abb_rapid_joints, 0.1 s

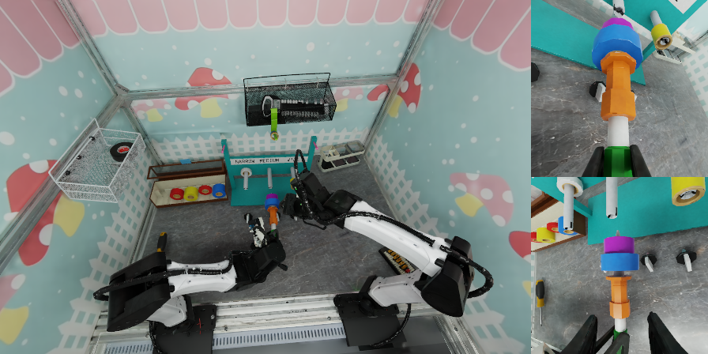R joints 43 79 68 -39 3 51, 286 -59 221, 51 39 -76, -4 -88 -48, 43. L joints -72 86 37 13 -43 -61, 228 -6 132, 84 -33 -43, -7 -85 52, 21. Camera -96 34 852, 64 -3 -77, -7 -100 -1
T_ROB_R: MoveAbsJ [42.6,78.6,68.2,-39.2,2.7,50.5], vmax, fine, tool0;
T_ROB_R: g_MoveTo 43.3;
T_ROB_L: MoveAbsJ [-72.0,86.0,37.4,13.4,-43.1,-60.7], vmax, fine, tool0;
T_ROB_L: g_MoveTo 20.9;

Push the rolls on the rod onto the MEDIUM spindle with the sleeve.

T_ROB_R: MoveAbsJ [42.7,84.3,66.6,-29.9,1.3,51.3], vmax, fine, tool0;
T_ROB_R: g_MoveTo 44.3;
T_ROB_L: MoveAbsJ [-69.9,83.3,39.9,7.9,-40.2,-61.3], vmax, fine, tool0;
T_ROB_L: g_MoveTo 0.0;
